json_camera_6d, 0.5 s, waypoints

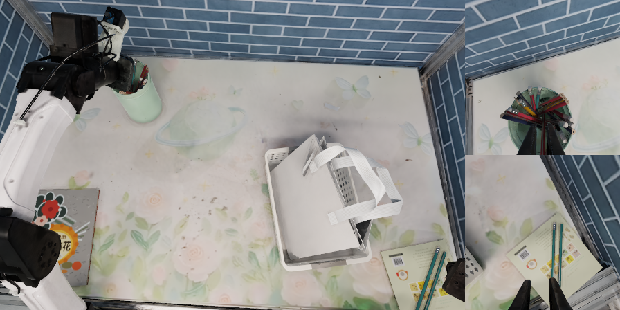R 448 230 591, 23 -2 97, 88 43 -20, 19. L -251 -208 685, 8 -39 92, 95 31 4, 11. Camera 796, 1 -34 -94
{"right": {"position": [0.448, 0.230, 0.591], "rotation": [0.418, -0.901, -0.116, 0.880, 0.433, -0.197], "gripper": 0.019}, "left": {"position": [-0.251, -0.208, 0.685], "rotation": [0.301, -0.868, -0.394, 0.950, 0.310, 0.043], "gripper": 0.011}}

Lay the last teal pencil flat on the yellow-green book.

{"right": {"position": [0.413, 0.157, 0.523], "rotation": [0.318, -0.859, -0.400, 0.911, 0.394, -0.123], "gripper": 0.025}, "left": {"position": [-0.240, -0.244, 0.715], "rotation": [0.416, -0.811, -0.411, 0.902, 0.424, 0.077], "gripper": 0.010}}
